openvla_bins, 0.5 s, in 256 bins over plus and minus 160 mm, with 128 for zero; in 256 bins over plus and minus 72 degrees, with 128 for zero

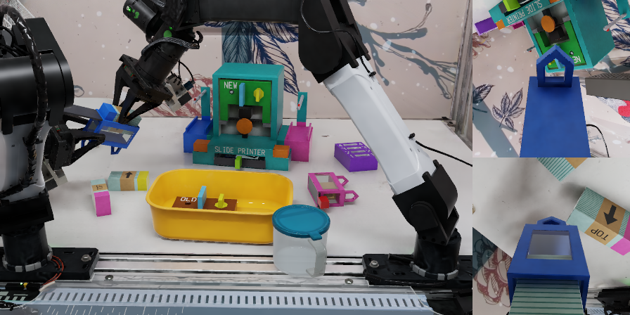R -207 -80 986, -60 74 30, 54 65 -53, 26. L -256 -44 980, 77 -13 63, -55 -64 54, 34. Camera 467, 0 -93 -37

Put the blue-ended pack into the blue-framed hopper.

128 128 128 128 128 128 110 129 127 127 129 129 128 54
